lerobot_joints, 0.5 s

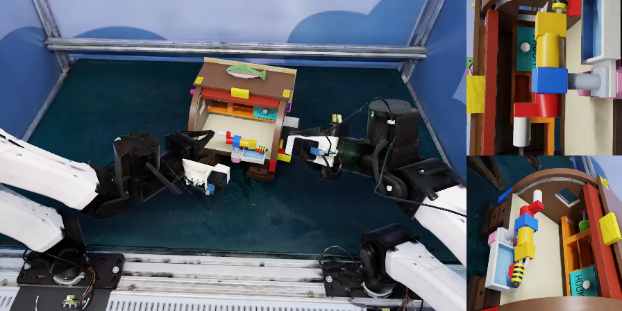R joints 22 27 25 -19 -31 -64, 184 -138 203, 55 77 -33, 65 -14 75, 28. L joints -59 69 13 48 -19 81, 222 39 153, 75 -64 -15, -18 2 -98, 50. Camera -296 -34 686, 67 3 -74, 4 -100 0
{"right_j1.pos": 21.8, "right_j2.pos": 26.6, "right_j3.pos": 25.4, "right_j4.pos": -19.4, "right_j5.pos": -30.6, "right_j6.pos": -63.9, "right_grip.pos": 28, "left_j1.pos": -58.9, "left_j2.pos": 69.3, "left_j3.pos": 13.3, "left_j4.pos": 48.3, "left_j5.pos": -18.8, "left_j6.pos": 81.2, "left_grip.pos": 52}

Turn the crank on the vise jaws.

{"right_j1.pos": 21.8, "right_j2.pos": 26.6, "right_j3.pos": 25.4, "right_j4.pos": -19.4, "right_j5.pos": -30.6, "right_j6.pos": -63.9, "right_grip.pos": 29, "left_j1.pos": -57.7, "left_j2.pos": 80.0, "left_j3.pos": 10.9, "left_j4.pos": 68.2, "left_j5.pos": -16.0, "left_j6.pos": 86.2, "left_grip.pos": 52}
